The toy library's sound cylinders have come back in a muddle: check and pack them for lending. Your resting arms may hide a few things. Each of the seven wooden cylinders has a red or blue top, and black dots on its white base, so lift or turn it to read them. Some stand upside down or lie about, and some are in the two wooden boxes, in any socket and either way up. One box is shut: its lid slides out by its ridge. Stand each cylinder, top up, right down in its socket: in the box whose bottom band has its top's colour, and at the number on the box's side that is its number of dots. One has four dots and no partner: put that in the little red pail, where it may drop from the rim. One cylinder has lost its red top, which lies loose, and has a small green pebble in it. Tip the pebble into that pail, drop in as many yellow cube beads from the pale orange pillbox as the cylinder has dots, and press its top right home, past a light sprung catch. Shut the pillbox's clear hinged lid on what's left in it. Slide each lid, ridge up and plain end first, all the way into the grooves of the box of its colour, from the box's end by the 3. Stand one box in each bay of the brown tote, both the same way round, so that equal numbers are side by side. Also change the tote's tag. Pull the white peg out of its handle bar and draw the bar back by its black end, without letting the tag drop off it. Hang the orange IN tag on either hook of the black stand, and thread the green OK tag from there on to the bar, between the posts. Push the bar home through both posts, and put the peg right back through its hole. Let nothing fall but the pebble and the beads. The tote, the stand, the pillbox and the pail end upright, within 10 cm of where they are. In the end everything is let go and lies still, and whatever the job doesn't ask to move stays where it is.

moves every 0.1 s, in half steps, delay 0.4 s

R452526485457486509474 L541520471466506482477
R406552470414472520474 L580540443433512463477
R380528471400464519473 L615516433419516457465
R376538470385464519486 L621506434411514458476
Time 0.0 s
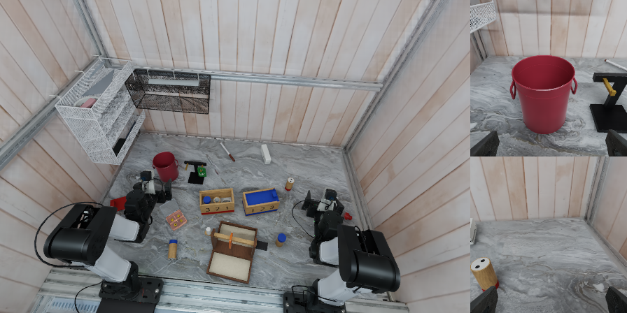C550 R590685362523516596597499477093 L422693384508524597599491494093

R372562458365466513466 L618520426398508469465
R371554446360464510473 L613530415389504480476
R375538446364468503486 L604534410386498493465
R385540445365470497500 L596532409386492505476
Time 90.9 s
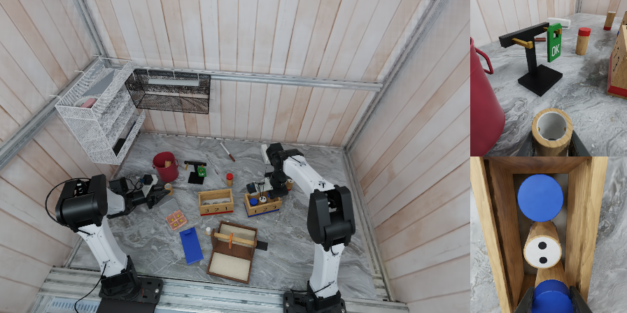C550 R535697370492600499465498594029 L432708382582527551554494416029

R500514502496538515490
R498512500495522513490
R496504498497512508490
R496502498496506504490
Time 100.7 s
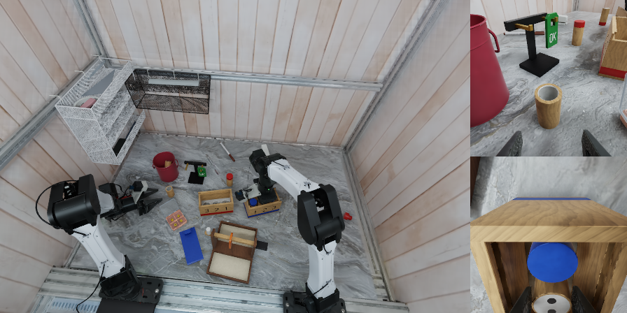C550 R528701366501600499476501597035 L423710376582526550554494416052

R505464489496500498492 L584396476427472444500
R511428477489500495490 L584422480416468431500
R506396481492500497490 L579442485411470424500
R502382484496500500490 L575440489412472417500
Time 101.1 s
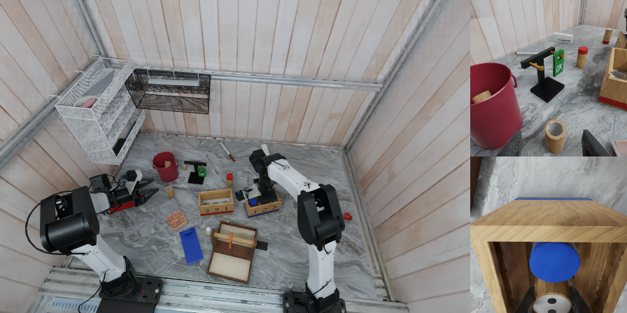C550 R528701366502600499476502597029 L427686376580523555558489419052

R485368494508500513490 L572436492416478413500
R470356501519500526490 L568434492417482411500
R445344508532498549490 L564436493419488409500
R425332513542494568490 L560436493423494410500
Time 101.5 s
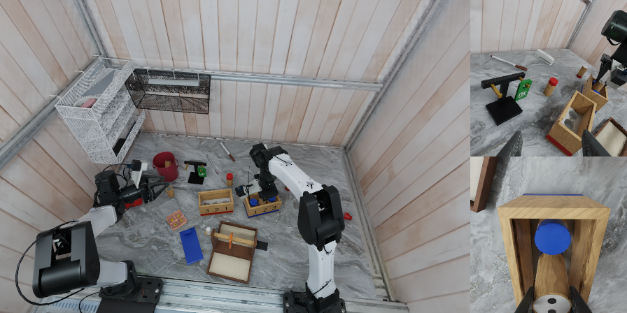C550 R527689366502600498475503597029 L443674368583517553552444435052

R406352509542488584490 L554452494428500420500
R395372514543482594490 L550468496431504427500
R387402513539472596490 L548482497428508430500
R387418517537466596490 L548486495426510430500
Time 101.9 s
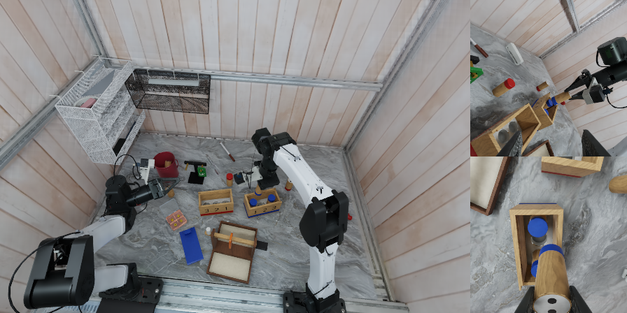C550 R521670367485599508475489596029 L458665362588504547522408467052

R385420519541458594490 L528484501448504448500
R385414515543452596490 L507482505470496465500
R390414510545446592490 L493478509490490479500
R396418506544444588490 L491488511494488487500
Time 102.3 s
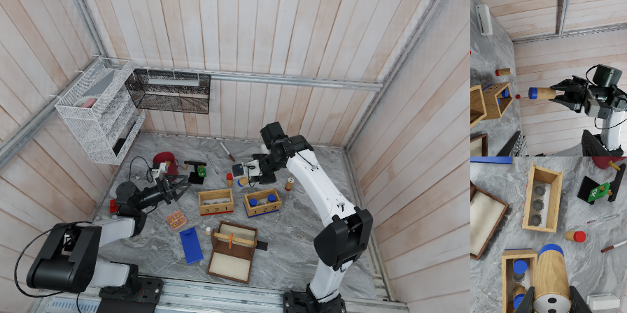C550 R507657365445582516476467591029 L469662358591492540490401504052

R402444503539442578490 L491496511495488491500
R406482505532440569490 L493500511497488492500
R432496502524456548490 L493504511497490494500
R462486498518472532490 L495504509498492498500
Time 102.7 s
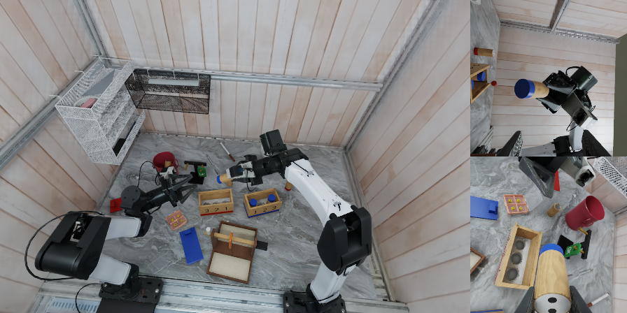C550 R493652365415552509476447581029 L471659356591486538478404516052

R487464495519486522490 L498502504
R496456496516492516490 L500500502
R498466498513494511490
R498472498511496509490
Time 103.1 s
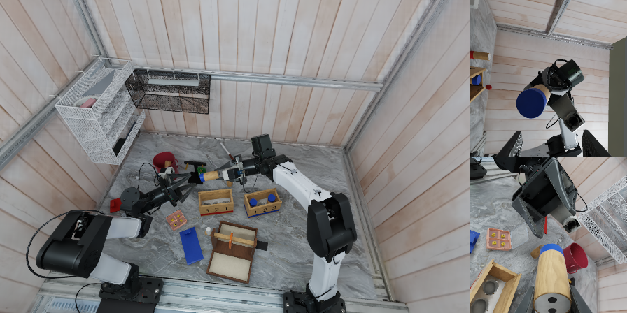C550 R482655366405531492473436572029 L470659358589484543475405517052

R500474500509498507490
R500478500507500505490
R502484500
R502488500
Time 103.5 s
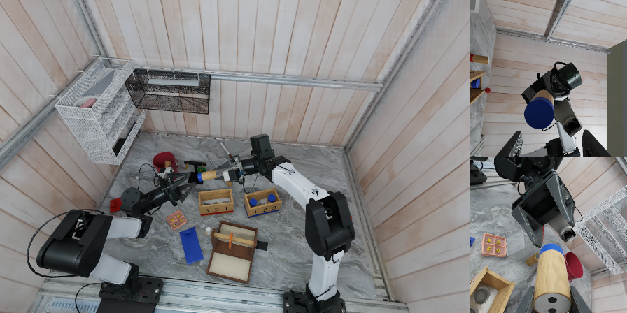C550 R481652365404526490474432569029 L470659359588484544474405517052

R502492498
hold
hold
R502506500
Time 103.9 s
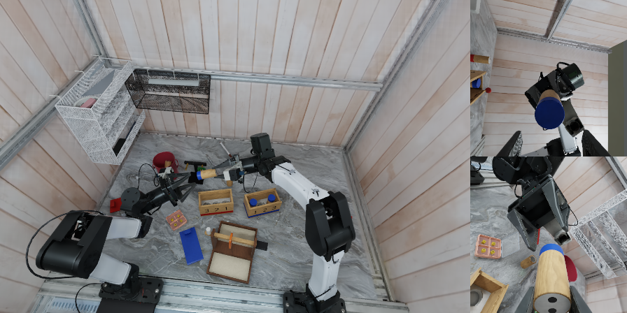C550 R481650365403524490475429566029 L470659359588484544475405517052

R502506500
R500506500
hold
hold
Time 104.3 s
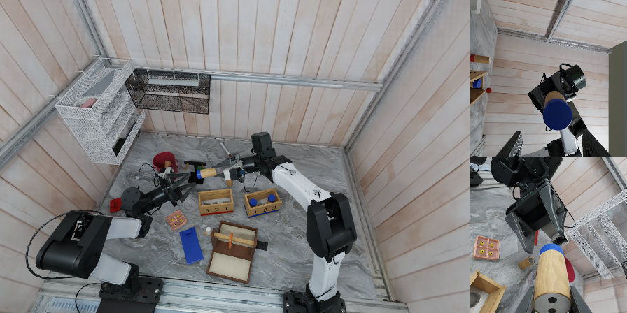C550 R481649365403524490476429566029 L470659359588484544475405517052

L511494505
L521490510
L528486515
L527482525
L526484531502494500500
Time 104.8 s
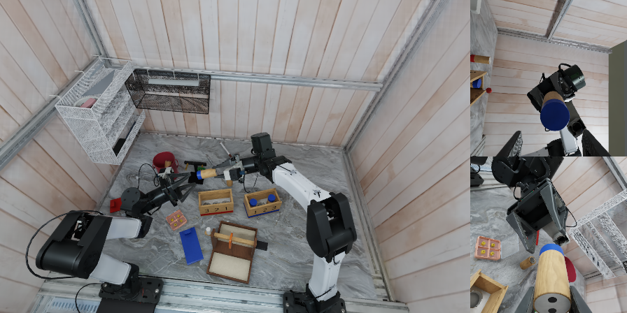C550 R481650365403524490476429567029 L470659359589485544475405517052

L526488533500492500500
L516496530500492500500
L505504528498492500500
L497508525496492500500
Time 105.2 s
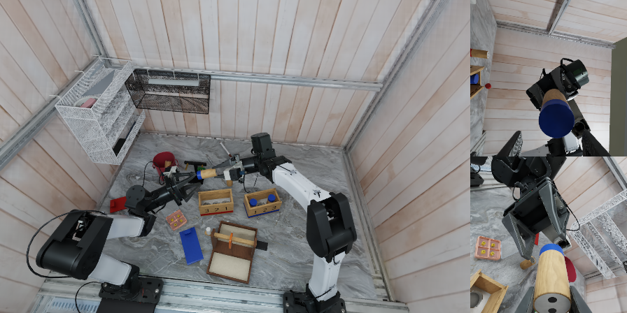C550 R481650365403524490476429567029 L476657358590484540476404517052

L496506521496494500500
L496502519498494500500
L498500516
L498500514
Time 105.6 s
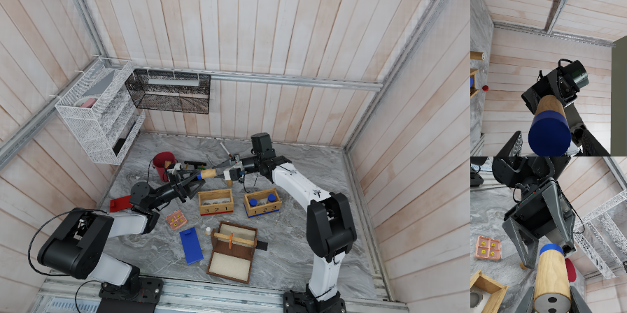C550 R481650365403524490476429567029 L478656360590484541476404516052

L499502510
L499502506
hold
hold
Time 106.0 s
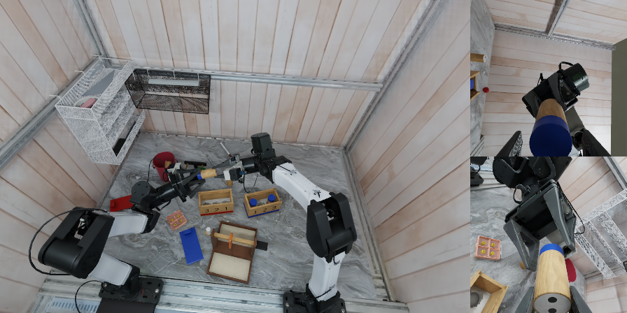C550 R481650365403524490476429567029 L478656361589485542476404516052

hold
L500500498500500500468
L500500498500500500468
L500500498500500500483
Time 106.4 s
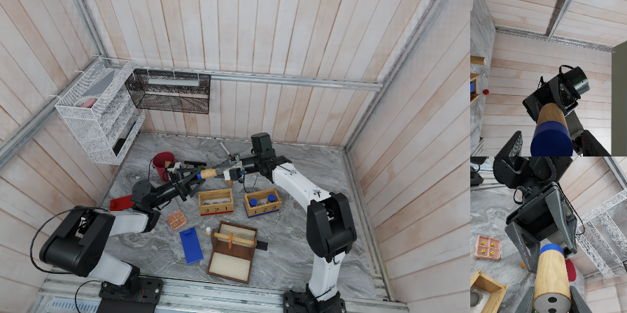C550 R481650365403524490476429567029 L478656362589485543476404517052

L500498498502500498492
L500498500502500498492
L500498500502500498492
L498498498
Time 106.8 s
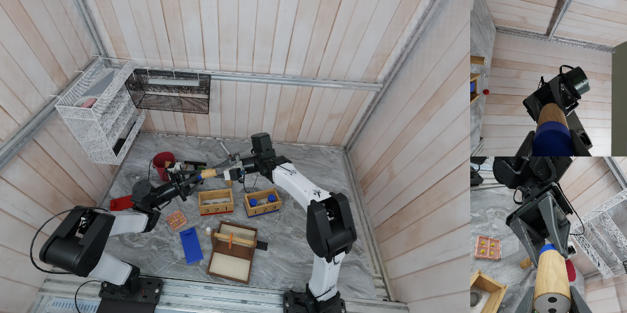C550 R481650365403524490476429566029 L478657362589485543476404517030

L498498498
hold
hold
R500500500500498500522
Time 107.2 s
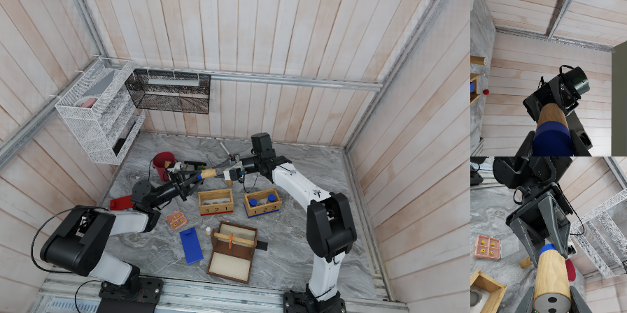C550 R481650365403524490476429566029 L478657362589485543476404517030

R500498500500498500522
R500498500500498500515
L500504498
R500496502 L500506500
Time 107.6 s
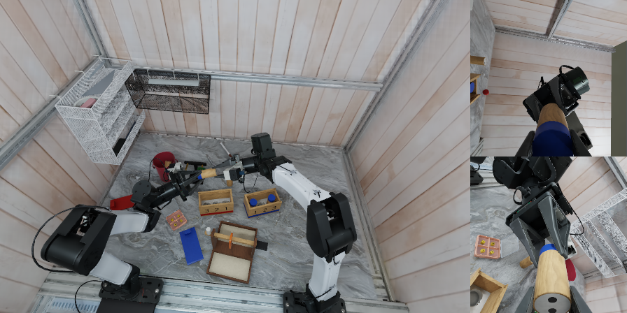C550 R481650365403524491476429566035 L478657362589484543475404516030

R498496502 L500508500
L500506500
L500506500
R534504494496498498500 L500506500
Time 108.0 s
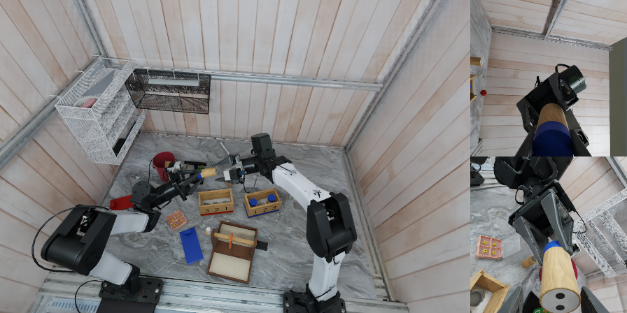C550 R481650365404525490475430567049 L478656362589483543475404515030

R567504488492496497500 L500504500
R591504504485508492500 L485538510491492513490
R603500520480518486500 L468570518487484524490
R599514521465534474500 L497574523500482550490
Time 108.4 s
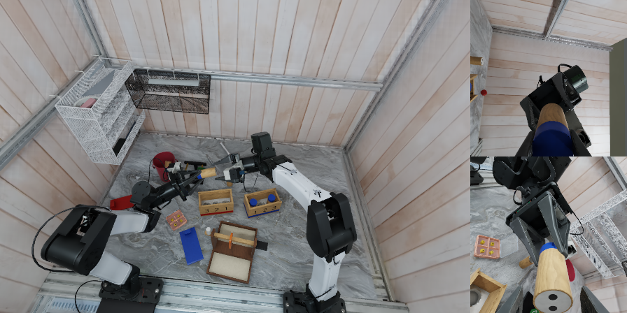C550 R481649365404525489475429566049 L478656362589483543475404515030

R596530515452546463500 L537558526516488571490
R596552513441558456500 L570544528530500587490
R600562515432566451500 L581548537533506599490
R605574518428574452500 L567568539530510605490
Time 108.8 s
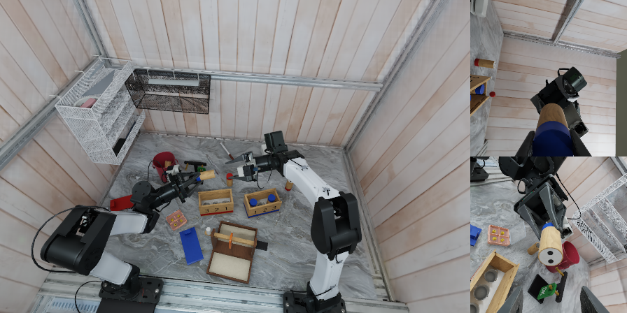C550 R497651370404529495477437574049 L475665364587495549483404521030

R609584520426578450500 L558586536525514610490
R613586521426580452500 L548598531521522610490
R617584521428582452500 L543596525519530611490
R622578524432586451500 L537588522518540607490
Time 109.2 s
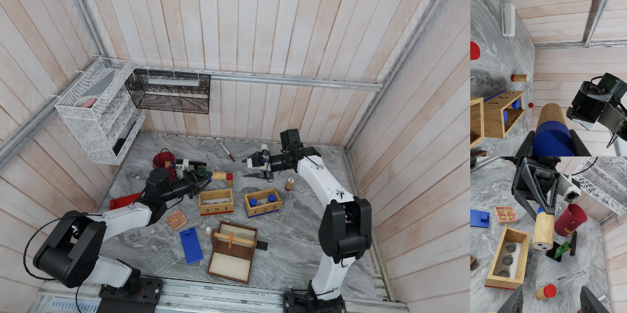C550 R511657375413548511491462592049 L488669369585521548522403504030

R622578528434586451500 L534578518518546603490
R626588528436590451500 L530576515516554601490
R629596523436590451500 L529576511513558599490
R633596519440592448500 L529574511511564595490
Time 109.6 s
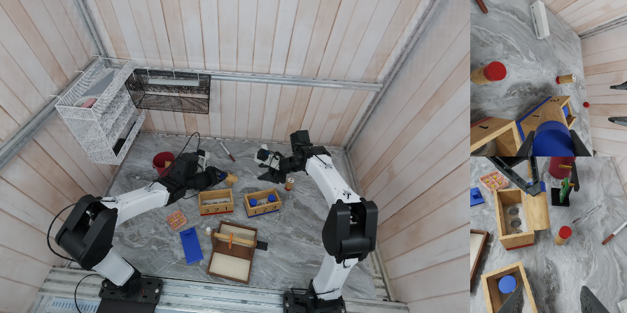C550 R528667379432570522522491597049 L496682376571557542566426489030

R635588521444592446500 L525572509508566592490
R626584528454586447500 L536568514507562578490
R618580533462578450500 L545564521507556566490
R586560516474554463500 L525560507503540546490
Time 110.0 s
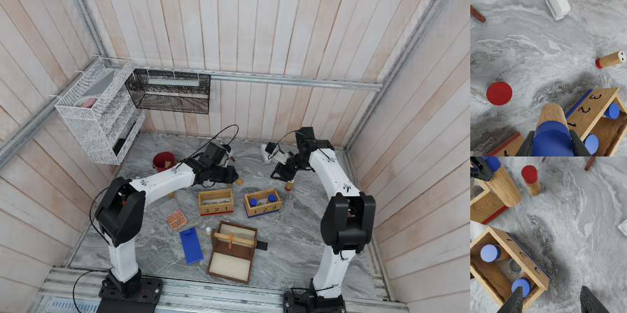C550 R546678385458588522559508580049 L503692382549581533586463464030

R558540499481534476500 L501554494499524530490
R535520486488520485500 L480548482496512519490
R523510491493512489500 L487544489497506510490
R517510494495508491500 L491536493497504506490
